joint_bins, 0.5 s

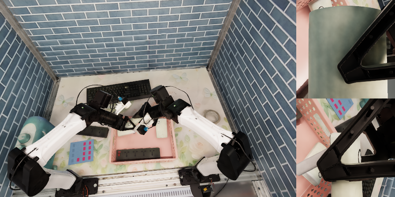R joints 35 80 65 -33 -36 -100, 243 -15 214, 10 79 -60, 48 49 73, 28. L joints -34 83 69 -47 44 -13, 211 19 205, -11 -77 -63, -50 -51 70, 65. Camera -119 -46 904, 57 -4 -82, -9 -100 -1

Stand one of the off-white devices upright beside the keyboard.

114 118 135 103 119 115 148 135 126 122 127 132 137 68
